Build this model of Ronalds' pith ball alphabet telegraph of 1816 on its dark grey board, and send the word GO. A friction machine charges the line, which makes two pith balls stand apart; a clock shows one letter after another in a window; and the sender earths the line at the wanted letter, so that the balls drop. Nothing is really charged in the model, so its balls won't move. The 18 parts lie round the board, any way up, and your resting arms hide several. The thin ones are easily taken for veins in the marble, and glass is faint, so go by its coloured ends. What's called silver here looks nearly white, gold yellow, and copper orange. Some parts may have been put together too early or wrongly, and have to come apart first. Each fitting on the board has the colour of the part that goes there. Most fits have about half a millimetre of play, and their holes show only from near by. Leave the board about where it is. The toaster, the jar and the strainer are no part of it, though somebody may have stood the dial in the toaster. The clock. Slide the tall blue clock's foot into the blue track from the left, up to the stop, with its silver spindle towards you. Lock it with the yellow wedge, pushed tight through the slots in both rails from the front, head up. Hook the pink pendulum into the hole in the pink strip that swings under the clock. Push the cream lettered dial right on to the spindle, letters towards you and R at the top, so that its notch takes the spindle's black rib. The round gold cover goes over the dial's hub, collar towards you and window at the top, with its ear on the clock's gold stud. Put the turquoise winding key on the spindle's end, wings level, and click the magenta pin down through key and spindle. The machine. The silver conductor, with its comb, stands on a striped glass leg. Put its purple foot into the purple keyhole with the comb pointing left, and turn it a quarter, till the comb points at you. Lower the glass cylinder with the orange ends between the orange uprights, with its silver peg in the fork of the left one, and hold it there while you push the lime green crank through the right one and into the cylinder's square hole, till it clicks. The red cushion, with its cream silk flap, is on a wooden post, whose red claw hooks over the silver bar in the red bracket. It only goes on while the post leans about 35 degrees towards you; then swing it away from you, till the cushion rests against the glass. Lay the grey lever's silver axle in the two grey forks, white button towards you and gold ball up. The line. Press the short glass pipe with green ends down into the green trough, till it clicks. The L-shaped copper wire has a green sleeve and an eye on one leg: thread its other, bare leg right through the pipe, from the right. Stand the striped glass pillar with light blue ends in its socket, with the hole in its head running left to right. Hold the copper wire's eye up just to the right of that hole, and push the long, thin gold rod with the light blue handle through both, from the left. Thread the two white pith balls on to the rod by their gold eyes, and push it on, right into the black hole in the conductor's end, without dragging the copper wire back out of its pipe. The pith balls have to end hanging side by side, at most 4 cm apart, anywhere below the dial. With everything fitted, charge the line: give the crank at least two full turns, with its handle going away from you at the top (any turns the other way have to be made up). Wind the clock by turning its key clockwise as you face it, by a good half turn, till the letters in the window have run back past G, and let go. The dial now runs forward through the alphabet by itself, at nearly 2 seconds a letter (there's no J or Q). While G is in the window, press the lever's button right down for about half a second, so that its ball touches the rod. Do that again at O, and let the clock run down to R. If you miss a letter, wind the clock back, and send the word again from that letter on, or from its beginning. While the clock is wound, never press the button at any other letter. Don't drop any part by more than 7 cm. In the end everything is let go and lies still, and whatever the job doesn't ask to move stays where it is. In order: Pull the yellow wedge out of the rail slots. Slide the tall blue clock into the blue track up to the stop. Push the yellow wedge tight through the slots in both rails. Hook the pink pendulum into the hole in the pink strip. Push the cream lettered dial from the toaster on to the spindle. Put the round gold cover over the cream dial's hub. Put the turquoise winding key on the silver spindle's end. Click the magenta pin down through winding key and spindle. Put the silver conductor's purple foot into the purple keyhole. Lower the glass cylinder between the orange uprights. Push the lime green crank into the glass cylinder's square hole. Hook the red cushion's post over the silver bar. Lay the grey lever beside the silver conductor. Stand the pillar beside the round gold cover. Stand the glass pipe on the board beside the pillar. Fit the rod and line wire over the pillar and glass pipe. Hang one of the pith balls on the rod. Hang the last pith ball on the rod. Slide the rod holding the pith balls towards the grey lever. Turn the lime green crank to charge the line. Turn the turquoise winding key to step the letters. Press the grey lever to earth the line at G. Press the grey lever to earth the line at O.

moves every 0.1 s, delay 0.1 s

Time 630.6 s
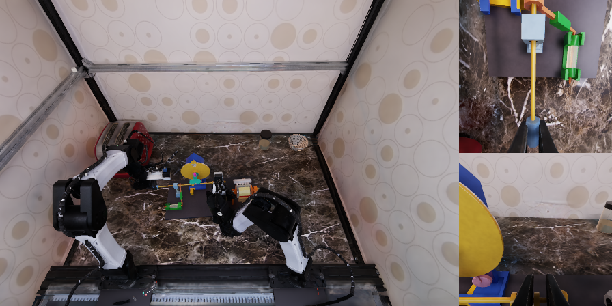C551 R487693369491514599600501509012 L419697360525597503509501400012

hold
hold
hold
hold
hold
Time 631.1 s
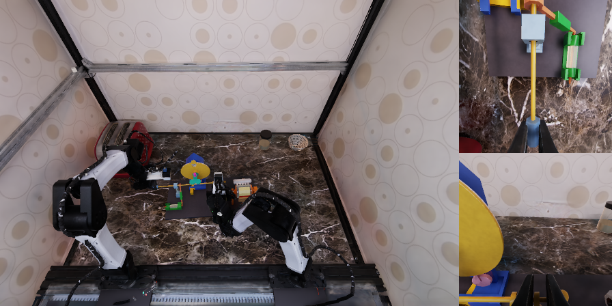C551 R487693369491514599600500509012 L419697360525597503509501400012

hold
hold
hold
hold
hold
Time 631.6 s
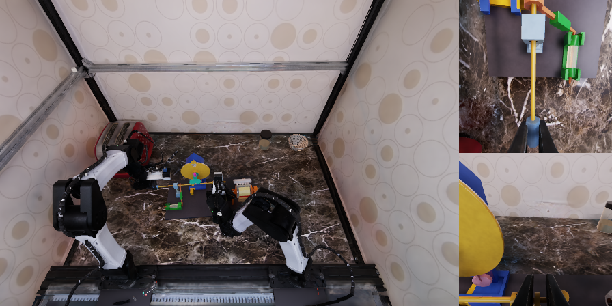C551 R487693369491514599600500509012 L419697360525597503509501400012

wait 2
R497501499
R495502499
R493502499
R493502498
R492503497
R492503496
R492503496
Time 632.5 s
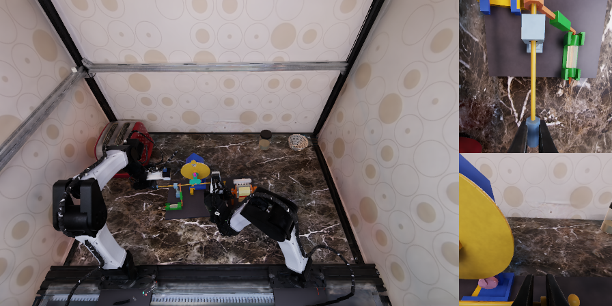C551 R484693370490513599600501510012 L419697360525597503509501400012

R493503496
R493503497
R494503497
R497503497
R500503497
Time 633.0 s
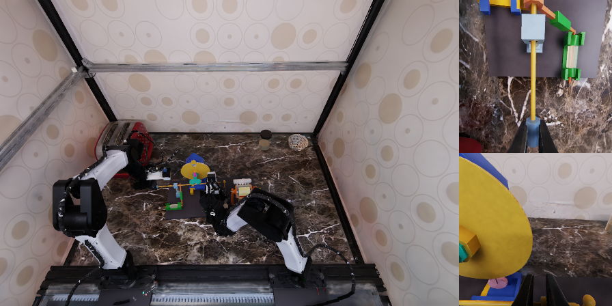C551 R480693369490513599599500510012 L419697360525597503509501400012

R502503497
R502503498
R502503498
R502503499
R502502499
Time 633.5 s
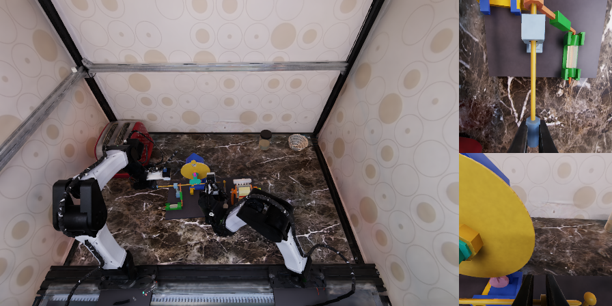C551 R480693369491513599600500509012 L419697360525597503509501400012

R501502500
R501502500
R501502500
R501502500
R501502500
R501502500
R501502500
R501502500
hold
R501502500
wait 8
R497501499
R494501499
R492501499
R489500499
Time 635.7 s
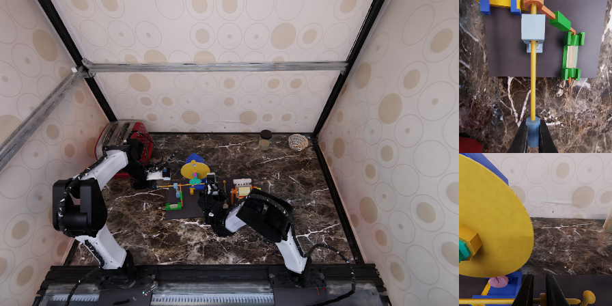C551 R480693369493513599600501507012 L419697360525597503509501400012

R487500498
R484500497499497499500
R483500497499497500500
R483501497499496500500
R483500497499497500500
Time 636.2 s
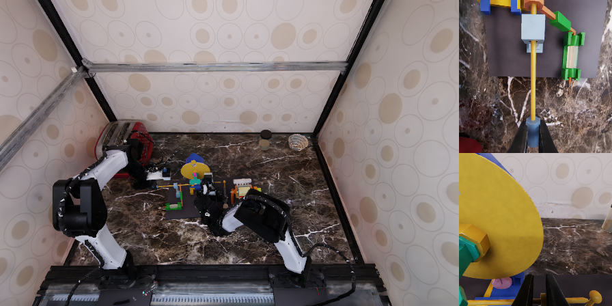C551 R477693369494513599600499506012 L419697360525597503509501400012

R483500497499497500500
R482500497499497501500
R482500497500496501500
R483500498500497501500
R483500498500497501500
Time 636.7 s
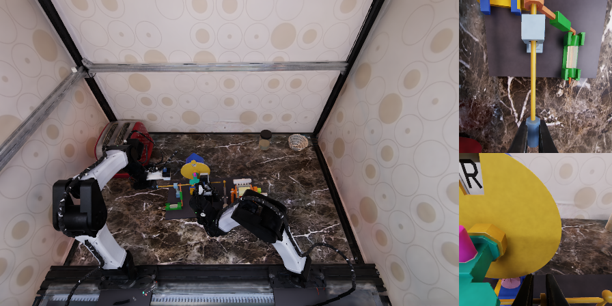C551 R474693368495513599600499505012 L419697360525597503509501400012

R482500497499496501500
R482501497499496500500
R482501497499496500500
R482500497499496501500
R482501497499496501500
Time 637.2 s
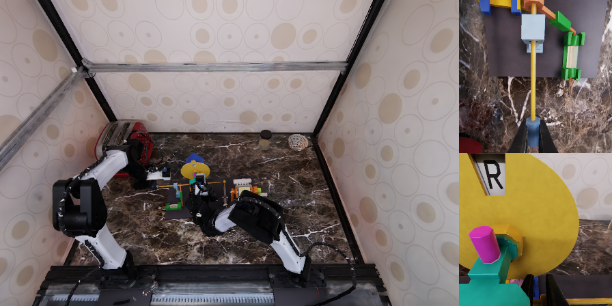C551 R470693368495513599600499505012 L419697360525597503509501400012

R482501497499497501500
R482501497499497501500
R482501497499497501500
R483501497499497500500
R483501497499497500500
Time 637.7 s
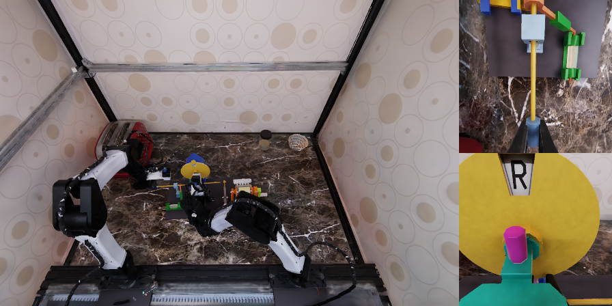C551 R466693368495513599600499506012 L419697360525597503509501400012

R483501497499496500500
R483501497499496501500
R483501497499496501500
R482501497499497501500
R482501496499497501500
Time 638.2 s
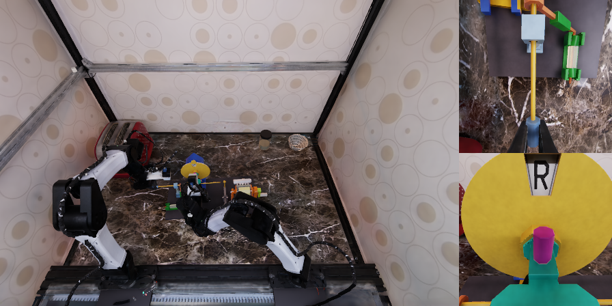C551 R463693368495513599600499506012 L419697360525597503509501400012

R482501496499497501500
R483501497499497501500
R483501497499497501500
R483501497499496501500
R483501497499496501500
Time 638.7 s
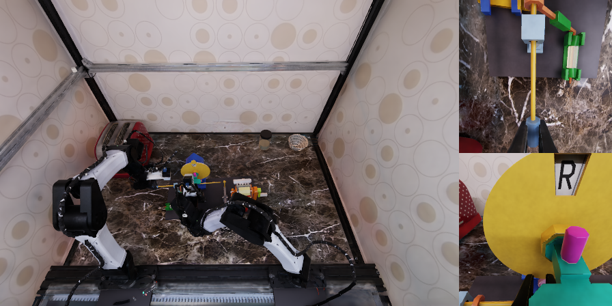C551 R459693367495513599600499505012 L419697360525597503509501400012

R483501497499496501500
R482501497499496501500
R482501496499496501500
R482501496499497501500
R482501496499497501500
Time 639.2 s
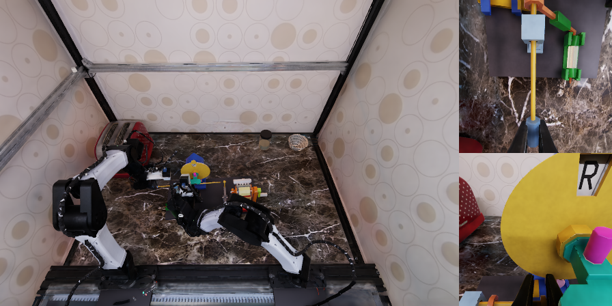C551 R456693367494513599600499506012 L419697360525597503509501400012

R485501497499497501500
R489501497499497501500
R491501498499497501500
R491501498500496501500
R491501498500496501500
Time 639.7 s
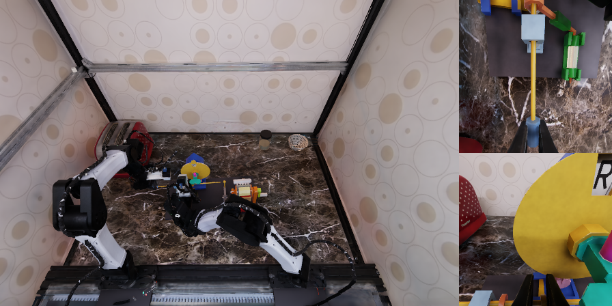C551 R453693367495513599600499506012 L419697360525597503509501400012

R492501497500496501500
R492501498500497501500
R494501498
R494501498
R497501499
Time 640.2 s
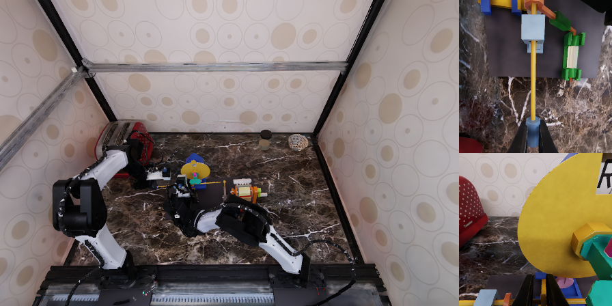C551 R452693366494513599600500506012 L419697360525597503509501400012

R498500500
hold
hold
hold
R501499493
R503497485
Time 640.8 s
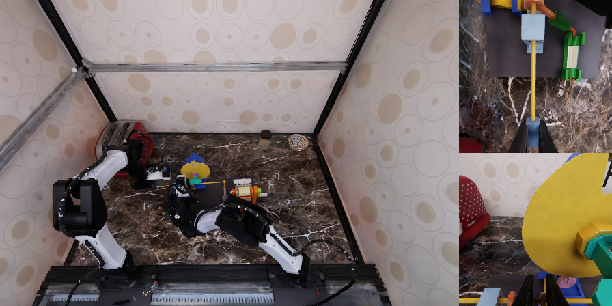C551 R452693366492513599600500508012 L419697360525597503509501400012

R505495479
R508493475
R508498482500502500487
R507495492501504504487
R505491499503506509500
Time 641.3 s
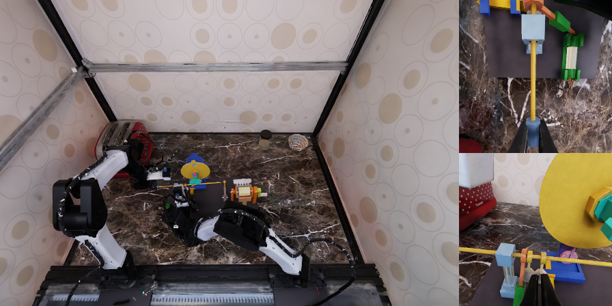C551 R451699358487517598599492514001 L419697360526597503509501400012

R505497501503507509500
R505496501503506509500
R503494501504506509500
R502488501505507511500
R501486501505507512500
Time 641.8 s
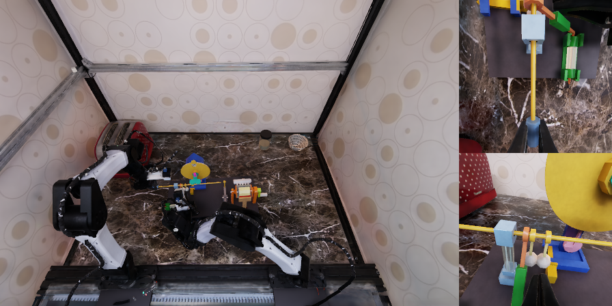C551 R451706357487519597598490515000 L419697360526597503509501400012

R502483502505507512500
R501479503506507512500
R500477505506507513500
R498479505506507512500
R498481504505507511500
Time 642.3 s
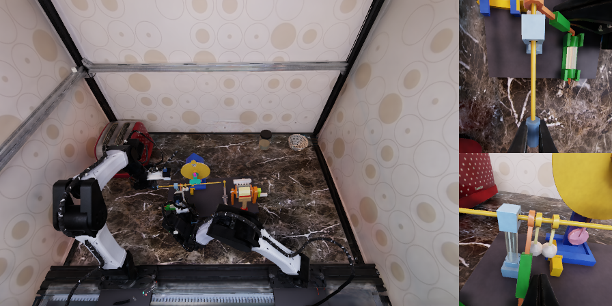C551 R450710356487519597598490515000 L419697360526597503509501400012

R498481504505507511500
R500478503505507511500
R500477503505506511500
R500476503505506511500
R500476503505506511500
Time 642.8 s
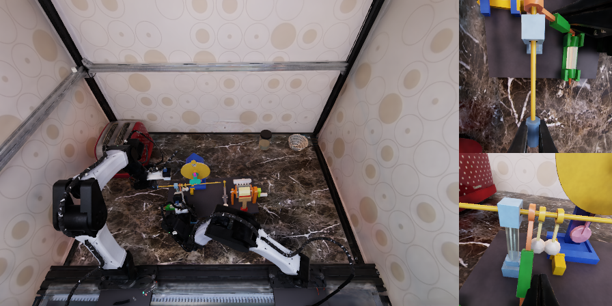C551 R449711356488519598599490514000 L419697360526597503509501400012

R500476503505506511500
R500476503505505511500
R500478502504505510500
R500482502503503508500
R501486501502502505500
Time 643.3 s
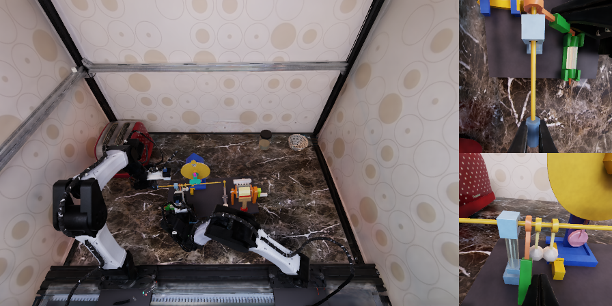C551 R449708357490515598599496510000 L419697360526597503509501400012

R500489501501501504500
R500491501
R500492500
R500493500
R500494500
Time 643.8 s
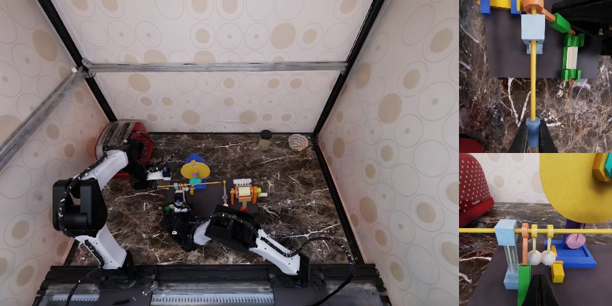C551 R449707357491514599600499509000 L419697360526597503509501400012

R500497500
hold
R500502500
R500503500
R500503500
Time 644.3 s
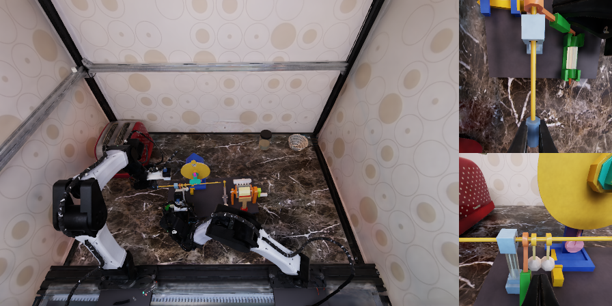C551 R449705357492513599600501508000 L419697360526597503509501400012

R500503500
R500502500
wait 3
L503500500
L506500500
L507500500
L509500500
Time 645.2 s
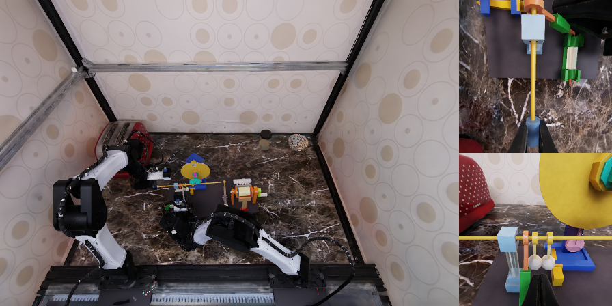C551 R449705357491514599600500509000 L420697360526597503509501400012

L511500500
L510500500
L510500500
L510500501
L510500500
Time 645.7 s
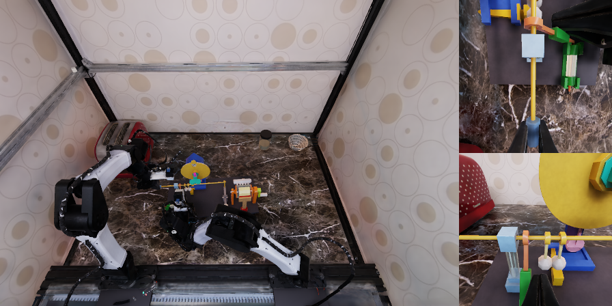C551 R449705357491514599600500509000 L423697360525597503508501400012

L510500501
L510500501
L509500501
L510500501
L510500501
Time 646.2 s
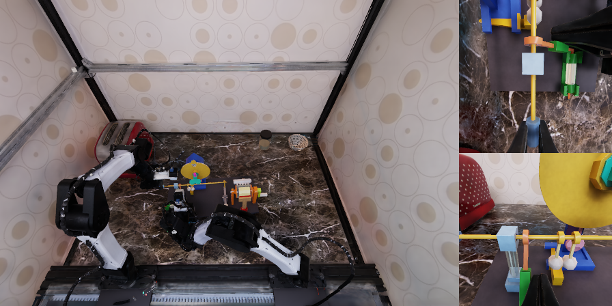C551 R449705357491514599600500509000 L426697360525597503508501400012

L510500501500500501490
L511500501
L511500501
L510500501
L507500500
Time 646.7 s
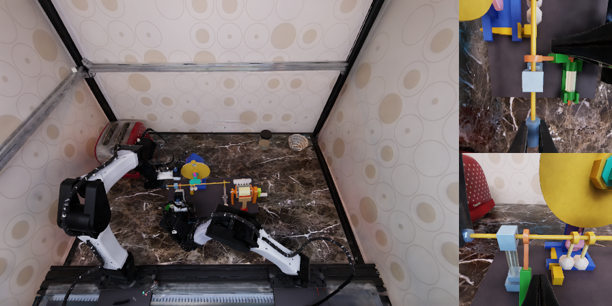C551 R449705357491514599600500509000 L429697361524597504508502400012

L504500500
L503500500
L503500500
L503500500
L503500500
hold
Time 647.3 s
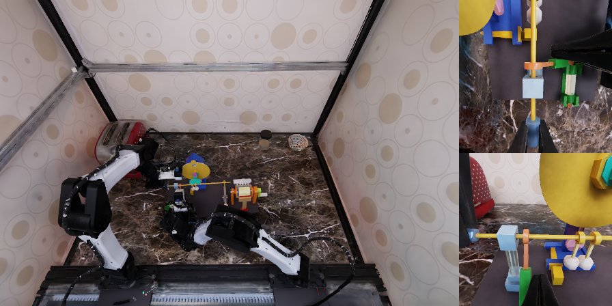C551 R449705357491514599600500509000 L431697361524597504508502400012

hold
hold
hold
R504499491
R508498481
R513496472497491496514
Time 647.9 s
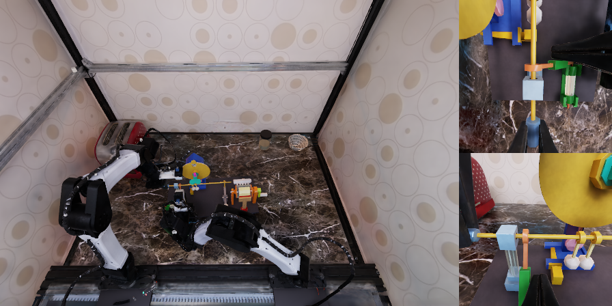C551 R450706356491514599600499509000 L431697361524597504508502400012

R515494467494483493507
R520491476491474489506
R521488486488468486500
R523490495487464483505
R525492503486462481500
